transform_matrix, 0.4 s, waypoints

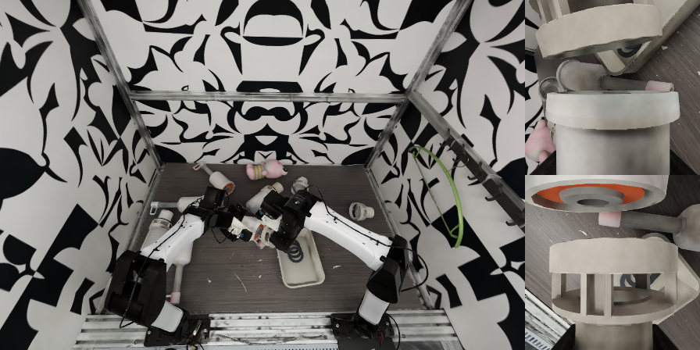R 232 -43 177, 8 3 -100, 79 -61 5, 52. L 312 80 145, 17 -74 -65, -64 41 -65, 72. Camera -91 66 900, 65 -5 -76, -3 -100 4
right matrix: 0.603 0.793 0.084 0.232 0.794 -0.607 0.030 -0.043 0.075 0.048 -0.996 0.177; gripper: 0.052
left matrix: -0.748 -0.642 0.171 0.312 -0.526 0.414 -0.743 0.080 0.406 -0.646 -0.647 0.145; gripper: 0.072

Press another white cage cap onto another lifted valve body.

right matrix: 0.587 0.807 0.064 0.234 0.802 -0.590 0.089 -0.029 0.110 -0.001 -0.994 0.181; gripper: 0.038
left matrix: -0.747 -0.640 0.180 0.312 -0.531 0.411 -0.741 0.081 0.401 -0.649 -0.647 0.145; gripper: 0.057
